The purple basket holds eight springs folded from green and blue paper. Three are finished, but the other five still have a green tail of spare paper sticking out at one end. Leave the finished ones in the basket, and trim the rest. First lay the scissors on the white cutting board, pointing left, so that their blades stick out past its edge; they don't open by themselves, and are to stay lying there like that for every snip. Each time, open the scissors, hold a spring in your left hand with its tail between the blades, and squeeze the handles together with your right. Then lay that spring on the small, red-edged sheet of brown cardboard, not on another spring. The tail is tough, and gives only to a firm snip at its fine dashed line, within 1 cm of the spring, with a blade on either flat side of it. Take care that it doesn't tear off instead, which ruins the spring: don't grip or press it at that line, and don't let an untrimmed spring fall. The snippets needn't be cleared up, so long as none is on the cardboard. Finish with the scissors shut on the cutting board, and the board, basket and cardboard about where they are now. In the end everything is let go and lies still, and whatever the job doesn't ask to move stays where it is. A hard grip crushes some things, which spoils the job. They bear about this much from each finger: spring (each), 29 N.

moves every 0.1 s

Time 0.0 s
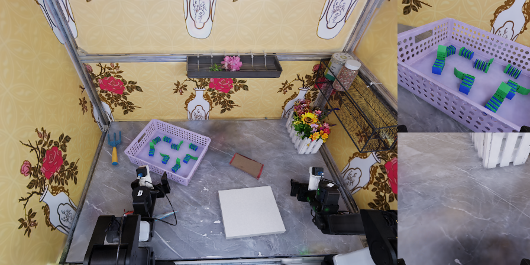C548 R614710368506546588600504491092 L457698371501524597598481503092

L499500498498498498500
L498501496497496497500
L495500492494491493495
L492502488491486489495
L489505486487482487494
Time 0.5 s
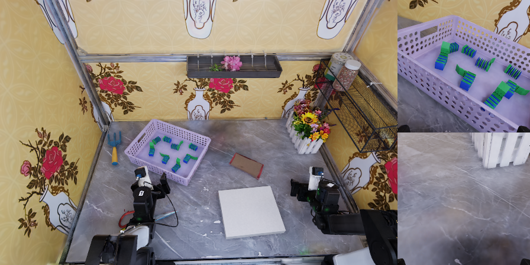C548 R614710368506546588600504491092 L457697368497527596596475510087

L487509485484480485500
L485515483481479485494
L484518480480478485500
L484518478480478485494
L485515477481477485500
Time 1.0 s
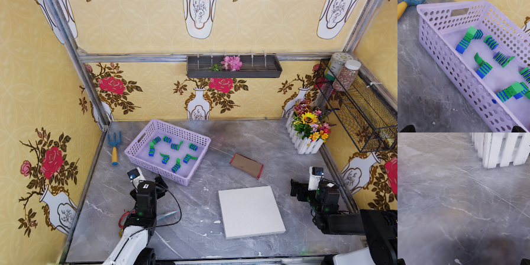C548 R614710368506546588600504491092 L454698364485543589587463533079

L485512477482477485494
L486511476483477485500
L486509476483478486494
L487508475484478486500
L487507476484478486494
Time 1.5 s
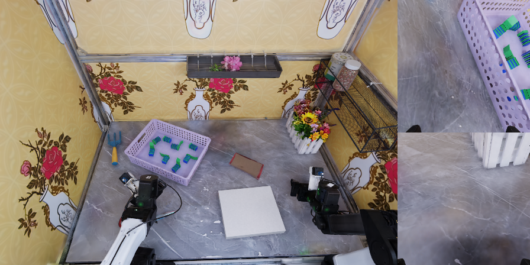C548 R614710368506546588600504491092 L451700357475565572566457561069

L487508475484478486500
L487508475483478486495
L488507474483478486500
L490506475484479485494
L491506474484480485500
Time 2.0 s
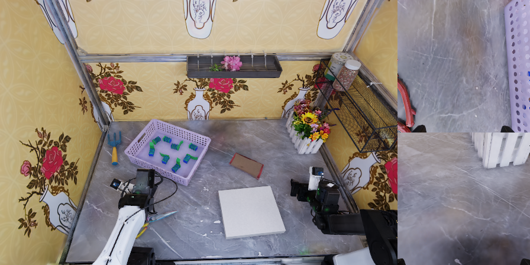C548 R614710368506546588600504491092 L446701351472581552541461583060

L493506473484480485495
L494505474484480484500
L495504474484481484500
L495504474484481484500
L497504473484481484500
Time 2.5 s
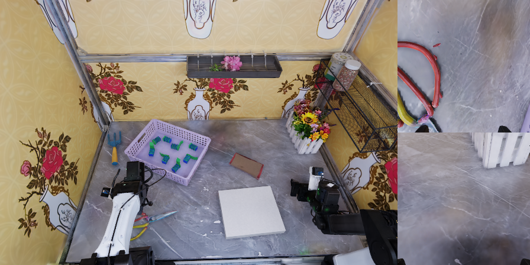C548 R614710368506546588600504491092 L442702344478593531512471595057

L498504473484481484500
L498503473484481484500
L498502473484481484500
L499502474484482484500
L500502474484483484500
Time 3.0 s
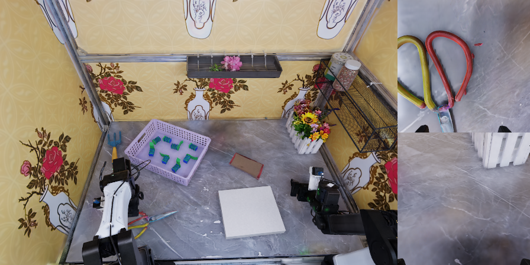C548 R614710368506546588600504491092 L439704338491599512485487598057

L503501479488488488500
L504503483490492492500
L505505486493495494500
L503507487493495495500
L502507488493495495500
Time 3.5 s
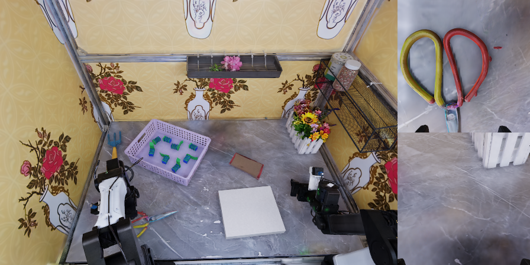C548 R614710368506546588600504491092 L439705335498600505476495597057

L503509488494496496500
L503510489495497497500
L503510489495498498500
L503507490496498498500
L502505491496498498500
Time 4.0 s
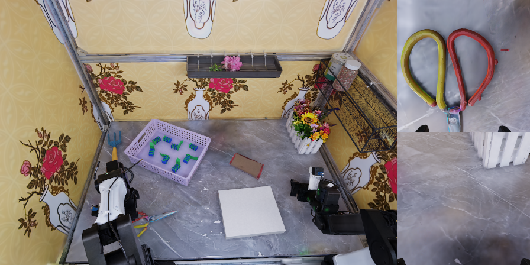C548 R614710368506546588600504491092 L439708335500600503475497597057

L502504491496498498500
L502503491496498498500
L503503490495498498500
L503503490495498498500
L503503490495498499500
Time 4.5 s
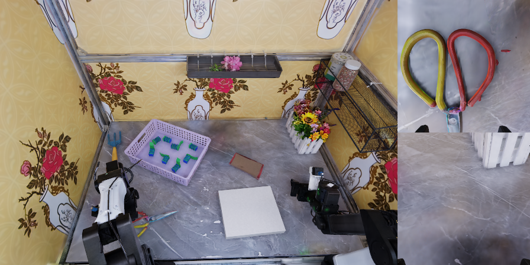C548 R614710368506546588600504491092 L439708335500600503474497597057

L503502491496499499500
L502501493497499499500
L501500496
hold
hold
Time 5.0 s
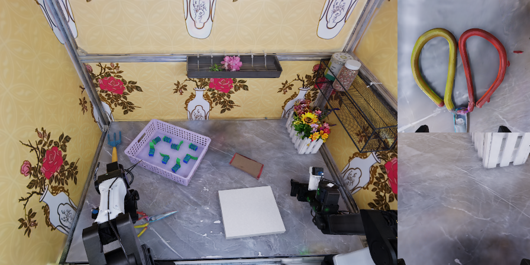C548 R614710368506546588600504491092 L440709332501600500473501596057

hold
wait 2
L499507500
L499513499
L499525498
L498529500
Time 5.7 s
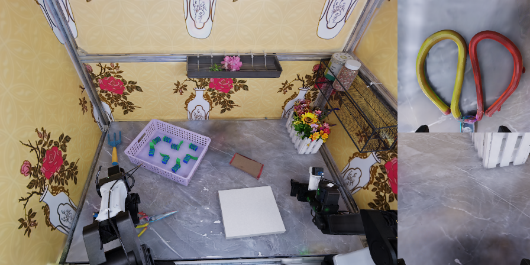C548 R614710368506546588600504491092 L441712330502600497472504596057

L497527503503500502500
L495522507505500502500
L494518510506500503500
L494516510505500502500
L495513510504501502500
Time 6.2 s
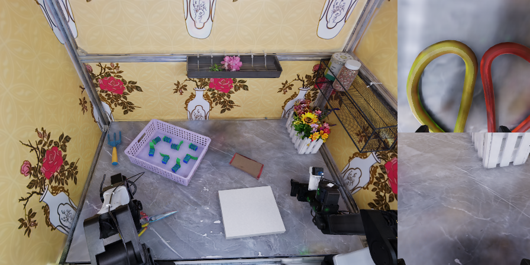C548 R614710368506546588600504491092 L441723328503600497471504596057

L496508509504501502500
L496507508504501502500
L497508507503501502500
L497509506503501502500
L497507505
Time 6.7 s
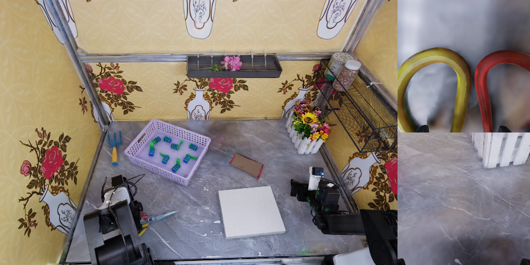C548 R614710368506546588600504491092 L440726329502600498471503596057

L497506505
L498505504
L498504504
L498503504
L498503503501501501494
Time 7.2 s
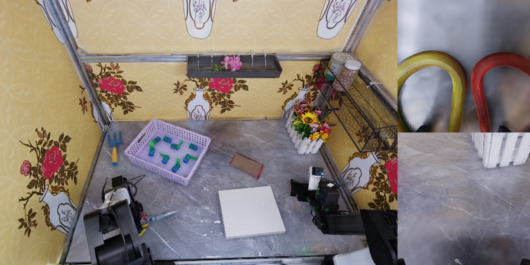C548 R614710368506546588600504491092 L440726329502600499471501596057

L499503503501501501494
L499503502501501501488
L499503501500501500488
L499503501500501500488
L500503500500501500488
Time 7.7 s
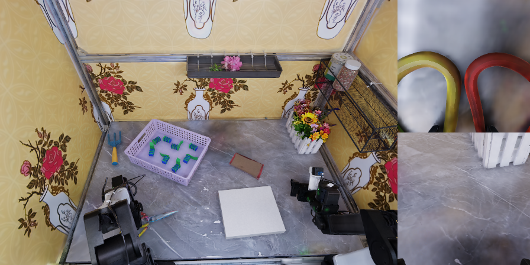C548 R614710368506546588600504491092 L440727330501600500471500596037

L500503500500501500488
L500503500500501500488
L500503499499501500494
L500503499499501500494
L500503499499501500494
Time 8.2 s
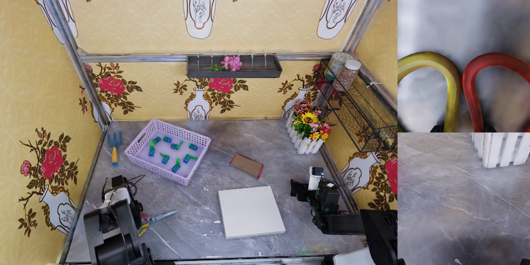C548 R614710368506546588600504491092 L440727330501600500471500596036

L500503500500501500504
L500503500
L500503500
L500503499
L500503499
L500503499
L500503499
L500497499
L500492499
L500479500
L500466500
L499462503
L498465504
L499478500
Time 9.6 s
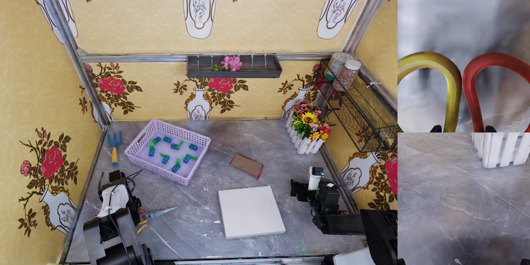C548 R614710368506546588600504491092 L440718330501600500471500596036

L500486498
L499489501
L498490504
L497490506503501502500
L497490507503501502500
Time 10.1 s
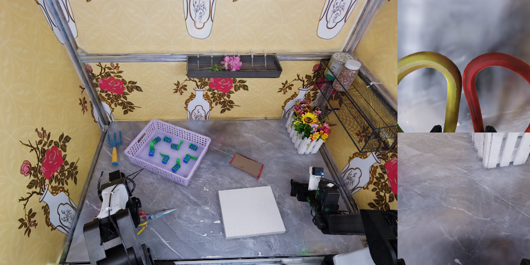C548 R614710368506546588600504491092 L440718329502600497471503596036

L497491506503501502500
L498494504
L500497501
hold
hold
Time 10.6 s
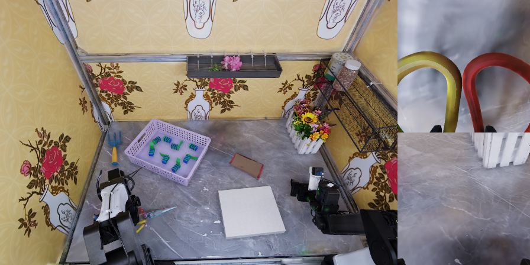C548 R614710368506546588600504491092 L440715330501600499471501596036

hold
hold
L504498503500507500500
L509495505500514500500
L515493506500521500500
L519492506500524499500
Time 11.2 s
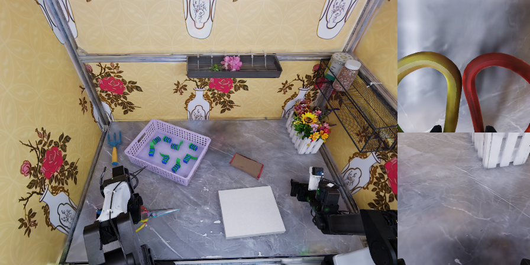C548 R614710368506546588600504491092 L443714332500600500485500599036

L521492506500526499500
L522492506499527499500
L524492506499528499500
L525493506499528499500
L526494505499527499500
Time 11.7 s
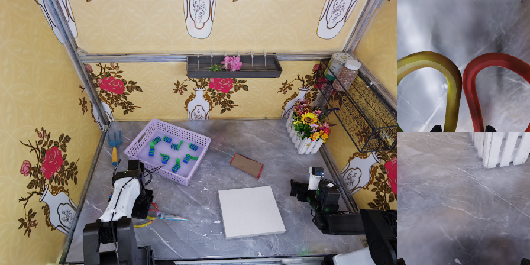C548 R614710368506546588600504491092 L451710335500600501518499598036

L527495505499527499500
L528496505498527499500
L528496506498527499500
L529497506498527499500
L529498506498527499500
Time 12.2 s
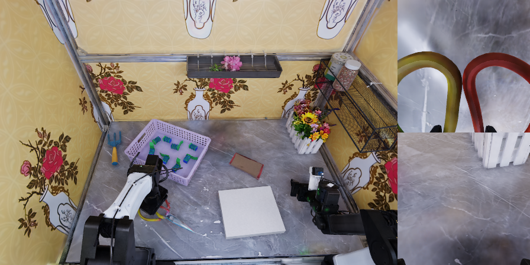C548 R614710368506546588600504491092 L463707338500600501556499583036

L530498505498527499500
L531499505498527500500
L532499505498527500500
L532499505498527500500
L531499505498527500500
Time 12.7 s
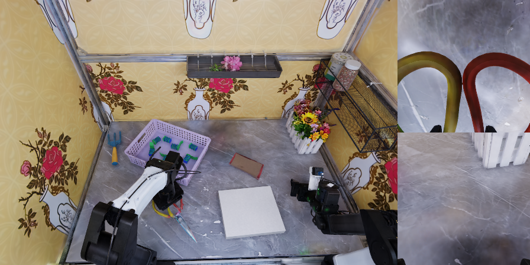C548 R614710368506546588600504491092 L476705341500600501582500557036

L531500504498527500500
L532501503498527500500
L533501503498527500500
L533501503498527500500
L533502502498527500500
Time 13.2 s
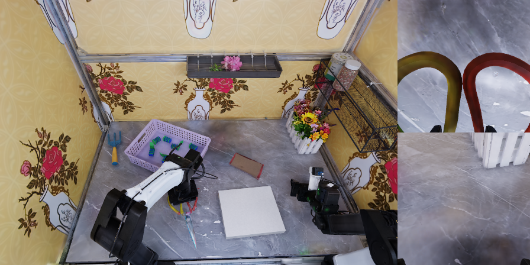C548 R614710368506546588600504491092 L488704342500600501596500528036

L533502501498528500500
L533503500498528500500
L533503500498528500500
L533504500498528500500
L533505499498528500500
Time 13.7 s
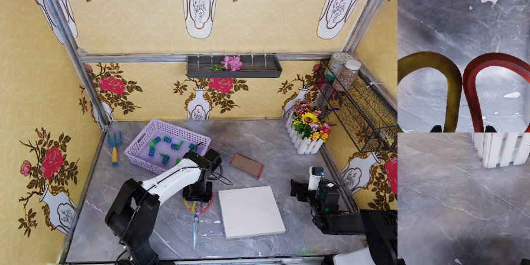C548 R614710368506546588600504491092 L503703343500600501599500488036

L532505499498528500500
L532505498498529500500
L532505497498529500500
L532505496498529500500
L531505496498529500500
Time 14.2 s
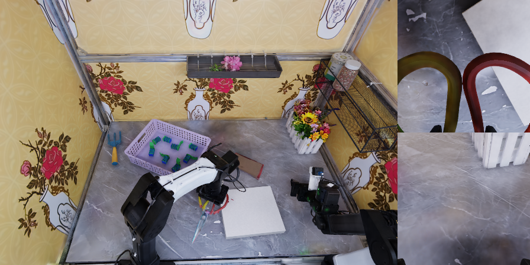C548 R614710368506546588600504491092 L516703343500600501588501453036

L531506496498529500500
L530506495498529501500
L530506494498529501500
L529506494498529501500
L527506494498529501500
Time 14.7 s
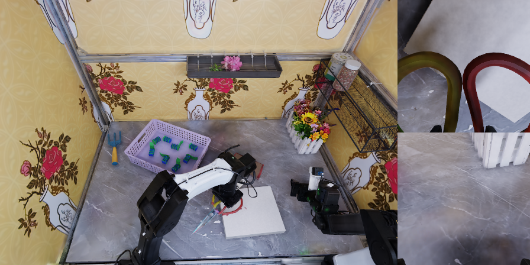C548 R614710368506546588600504491092 L528703341500600502566501425036

L526507494498529501500
L525508494498529501500
L525509493498530501500
L524509493498530501500
L521509493498528501500
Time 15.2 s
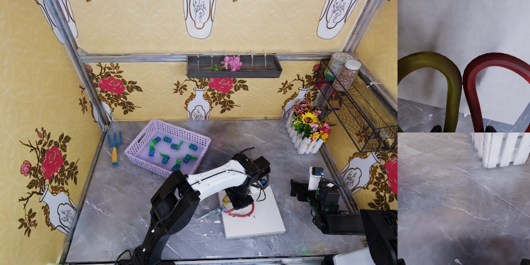C548 R614710368506546588600504491092 L538703340500600502534501406036

L515509495498521501500
L512509495497519501500
L511509495497517501500
L512510495498516501500
L512510495498515501500
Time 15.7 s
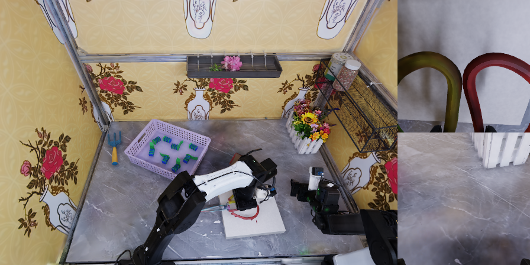C548 R614710368506546588600504491092 L542704339500600502512502401036

L511510495498515501500
L511510495498514501500
L511510495498514501500
L508509496498510501500
L505509497498506501500
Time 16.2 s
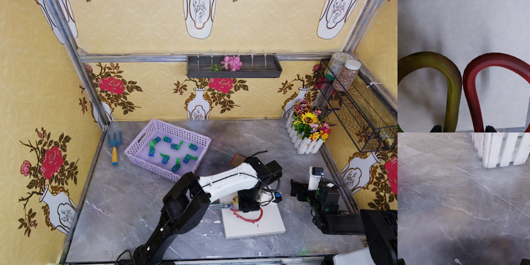C548 R614710368506546588600504491092 L546705338500600501497501400036

L502508498498503501500
L502508498
L503508498
L503508498
L503507499
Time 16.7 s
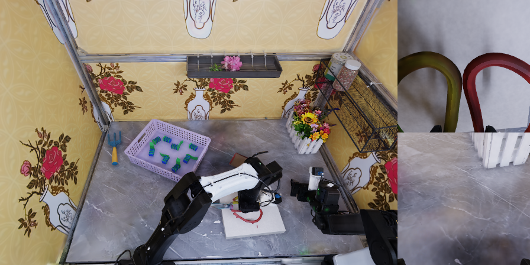C548 R614710368506546588600504491092 L546706338499600501495501400036

L502505499
L502501499
L502500499
L502500500
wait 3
L502504501
L504509502
L505517503
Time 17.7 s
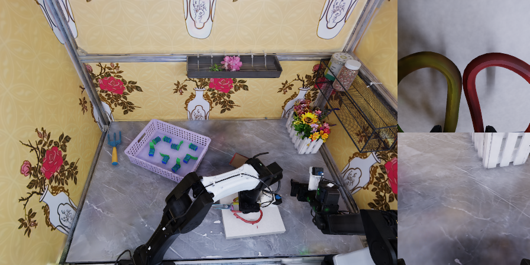C548 R614710368506546588600504491092 L546708338498600501495500400036

L506522503
L505523502
L502521501
L499519499
L498517498
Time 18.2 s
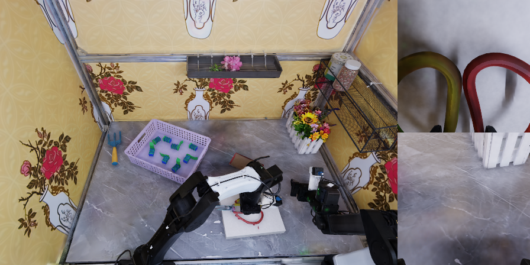C548 R614710368506546588600504491092 L548714339499600501495501400036

L497516498
L497516498
L497516498
L497514498
L497513498
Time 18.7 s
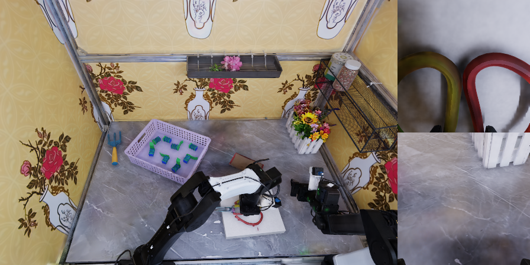C548 R614710368506546588600504491092 L549717339500600501495501400036

L496511497
L495510497
L495509497
L496508497498500501515
L496507497498500501515
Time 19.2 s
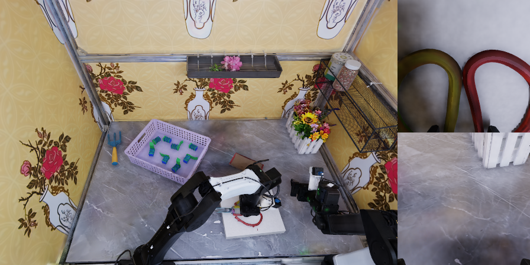C548 R614710368506546588600504491092 L549718339500600501495501400045

L495507497498500502510
L495506497
L497505498
L497504498
L498503499
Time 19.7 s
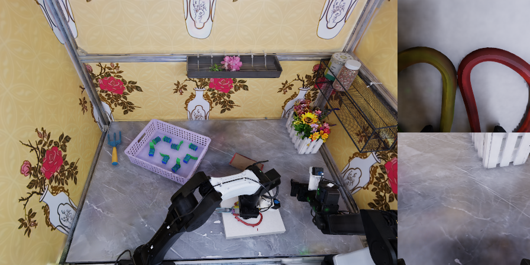C548 R614710368506546588600504491092 L548719339499600500495500400050

L498502499
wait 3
R495499498500497500500 L499495500
R491498496500493500500 L498489500
R481497491500486499493 L496476502500499499500
R472495487500480499493 L493462503500498499500
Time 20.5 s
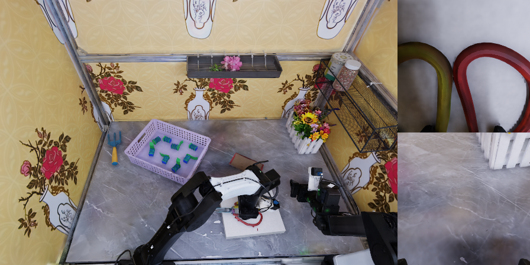C548 R611709367500545589600504497087 L547719338497600499495499400050

R468496485499477499491 L485455511502494498500
R467498484498476499495 L478450520503490496500
R470501485497478499500 L474452523504488496500
R471503484497479499495 L469459525504486496500
R472503484497480499495 L466468524503484497500
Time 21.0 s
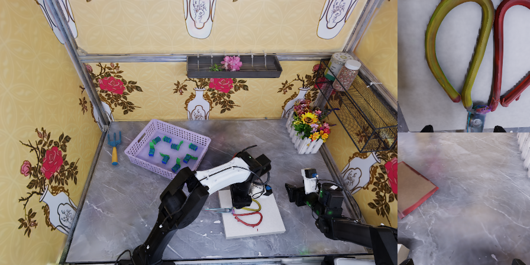C548 R602706364479545587598503521077 L539708345499600500506500400050

R472503483498480499500 L463474525503483497500
R478503486498484499500 L472478519503486497500
R477503486498484499495 L474478519504486497500
R476502486498483499495 L473477521504485497500
R473499485498481499500 L467475524505483496500
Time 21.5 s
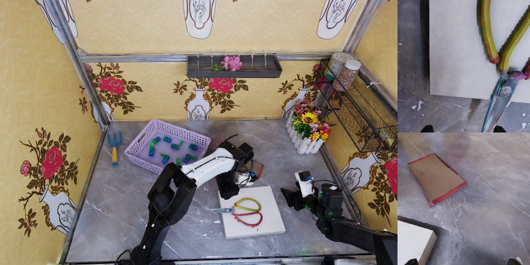C548 R595706360465546582592502539071 L527704353499600500523500403050

R478499487498484500500 L472477521505485497500
R477497488499484500495 L472477521505485497495
R476496489500483500495 L472477522505485497495
R473494489500480499500 L467476525505484497500
R478492493501484500500 L471477520505486497500
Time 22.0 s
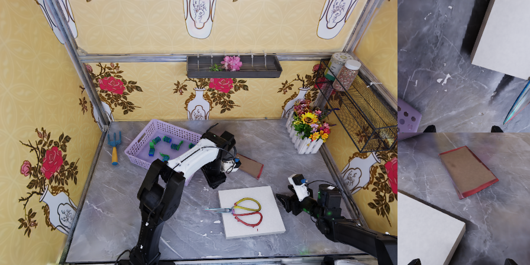C548 R588707356452548574585503553067 L516702362501600501538501408046

R478492492501484500495 L472477520505486497500
R476494490501483500495 L471476520505485497500
R473495488501481500500 L467476524505483497500
R479494491501484500500 L473476520505486497500
R479496491500484500494 L474476522506486497500
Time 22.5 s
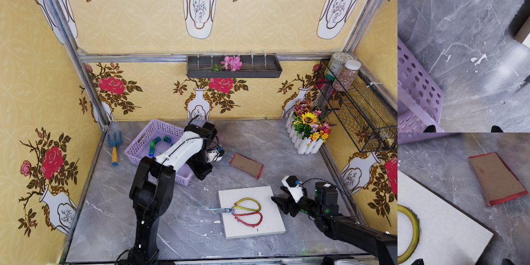C548 R581706353440547564573501568061 L502700370501600502556501417046

R477498490499483500494 L474477524507485496500
R473499487499480500500 L469479528507483496500
R479499489499484501500 L474480524507486497500
R480498489499484501500 L475484525507486497495
R478498488499483500500 L475488526506485497495
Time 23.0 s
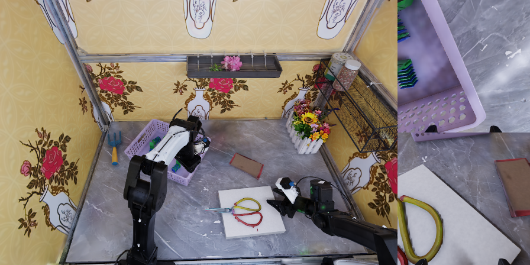C548 R574706350430548553560500580057 L491698377502600504568502427042

R475498487499481500500 L469491530506483497500
R480498488499484501500 L474492527506485498500
R481499487498484501500 L474496528505486498500
R479499486498483501500 L475496529505485498500
R475498485498481501500 L470496534506483498500
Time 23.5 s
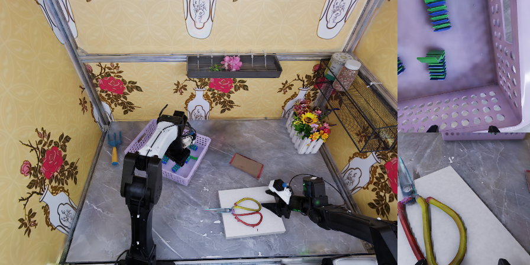C548 R566706347422549539545500589057 L480699385503600506580501440041

R480498487499485501500 L474495528506485498500
R481499486498485501500 L473495528506485498500
R480499485498483501500 L473495530506485498500
R476499484498481500500 L469496535507483498500
R481498486498484501500 L473496528506485498500
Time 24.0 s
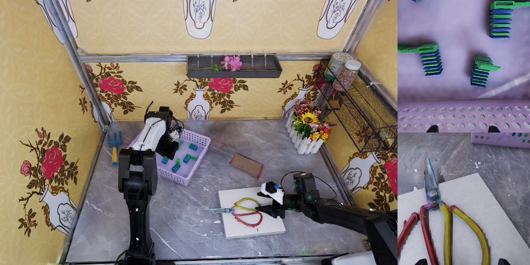C548 R559706344417549525528499596057 L467701394503600508589501455041

R482499485498485501500 L472496527505485499500
R482501485497485501500 L472495529506485499500
R479501484497483501500 L468496534506483498500
R484500487497487501500 L472496524504485499500
R486503489497490501500 L471497523504485499500
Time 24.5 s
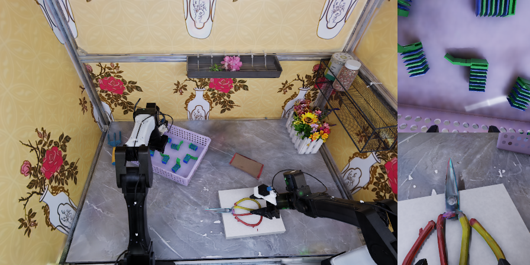C548 R553707341414550513514498599057 L457703404502599512595501470041

R488505490497493501500 L474497521503485499500
R488506491497493502500 L473496523504485499500
R489504494498495502500 L473497521503486499500
R492501497498496502500 L481495513502489499500
R493499497499496502500 L487497510502491499500
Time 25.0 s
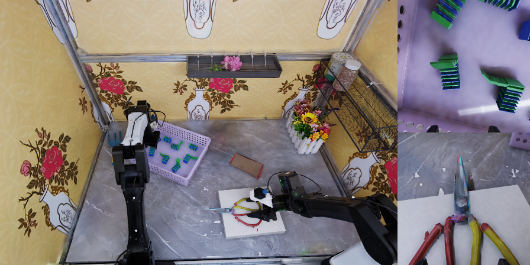C548 R550710339414551508509500600057 L447705411502599513599501484041

R494499497498497502500 L491498508502493499500
R494499497498497502500 L490500509502493499500
R494499497498498502500 L489500510503493500500
R495499498498498502500 L489499510503494500500
R495499497498498502500 L490497510503494500500
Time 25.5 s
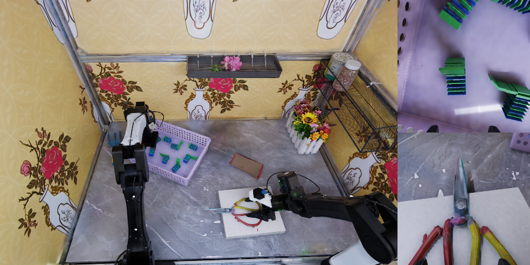C548 R549711340414550508508498600057 L445708412502599512599499488041

R496500497497498502500 L492497510504495500500
R497500496497498501500 L494499508504496500500
R497500495496498501500 L495499507504496501500
R497500495496498501500 L496498506503497501500
R497500495496498501500 L495495507504497501500
